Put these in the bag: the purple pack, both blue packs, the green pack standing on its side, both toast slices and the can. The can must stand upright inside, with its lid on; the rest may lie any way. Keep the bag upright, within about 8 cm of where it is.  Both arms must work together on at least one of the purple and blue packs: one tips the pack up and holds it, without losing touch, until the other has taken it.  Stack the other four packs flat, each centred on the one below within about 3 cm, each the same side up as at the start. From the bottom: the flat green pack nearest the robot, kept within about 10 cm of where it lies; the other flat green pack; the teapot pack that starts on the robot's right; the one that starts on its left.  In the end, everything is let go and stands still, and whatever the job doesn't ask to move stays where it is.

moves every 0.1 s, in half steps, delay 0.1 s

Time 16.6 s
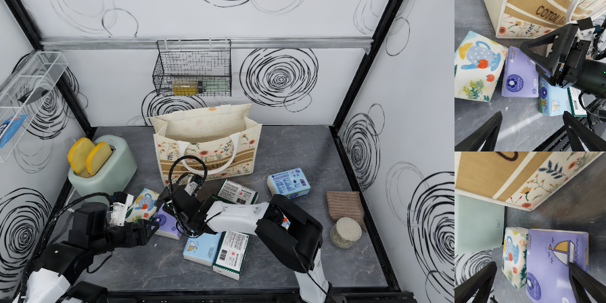C550 R454696361450565557571569484093 L443683334554564555583447480086

R510572476491500486500
R534570469489498485500
R545568467489498485500
R556566464488498483500
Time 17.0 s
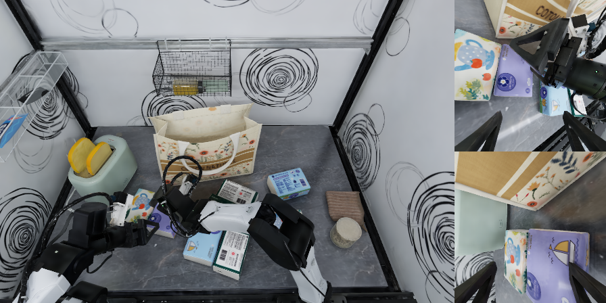C550 R451697362449563559570570485093 L443683334554564555583447480086

R562566463488498483500
R568568463486498480500
R570570463485498478500
R564570464483498475500
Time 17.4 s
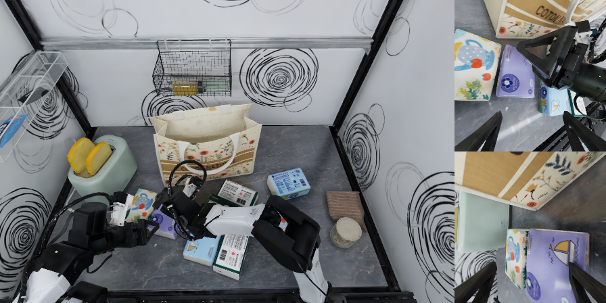C550 R453696360447560560567573487093 L443683334554564555583447480086

R562574465483498475500
R563576468483498475500
R566576466484498474500
R563578468484498474500
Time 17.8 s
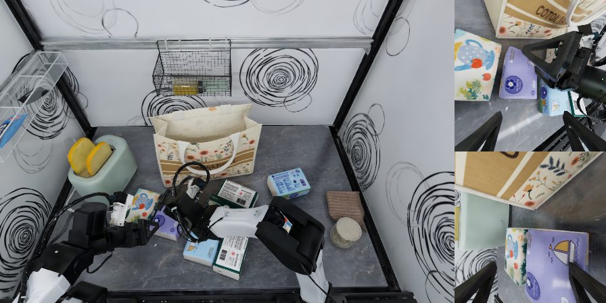C550 R455696359446560559566574487093 L443683334554564555583447480086

R565578470484498472500
R566578472484498472500
R566578472482498471500
R564578474483500469500
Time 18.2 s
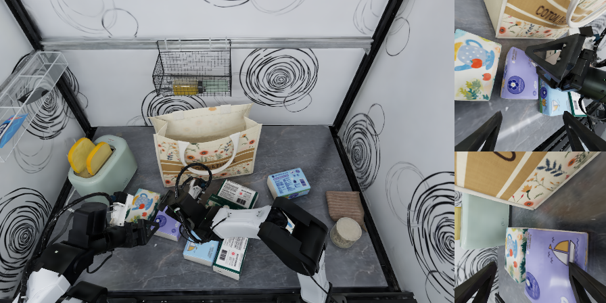C550 R456696359445559559566574487093 L443683334554564555583447480086

R562578474485500470500
R559576475485500470500
R560576473485500470500
R559578475485500470500
R559578475485500470500
R560576473485500470500
R560576473485500470500
R560578473485500470500
R564578472485500470500
R570578471485500470500
